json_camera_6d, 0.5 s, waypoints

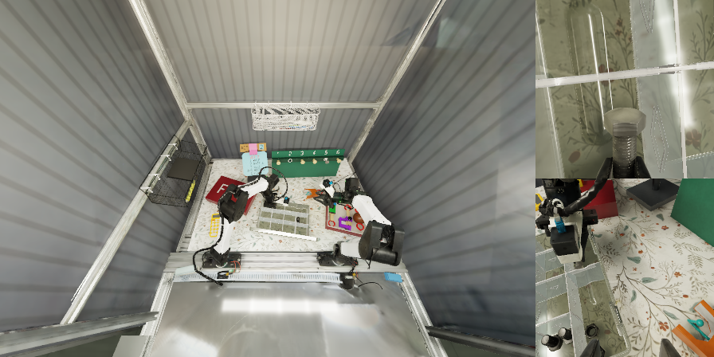R 277 99 847, -79 -1 62, 48 -64 60, 37. L 43 190 953, 31 76 57, -27 65 -71, 15. Camera 897, -2 -61 -79
{"right": {"position": [0.277, 0.099, 0.847], "rotation": [-0.390, -0.769, -0.506, 0.477, -0.639, 0.604], "gripper": 0.037}, "left": {"position": [0.043, 0.190, 0.953], "rotation": [0.912, -0.065, -0.405, -0.269, 0.649, -0.711], "gripper": 0.015}}

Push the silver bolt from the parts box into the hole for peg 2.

{"right": {"position": [0.222, 0.059, 0.862], "rotation": [-0.117, -0.969, -0.217, 0.690, -0.236, 0.684], "gripper": 0.038}, "left": {"position": [0.040, 0.144, 0.898], "rotation": [0.906, -0.061, -0.418, -0.280, 0.655, -0.702], "gripper": 0.000}}
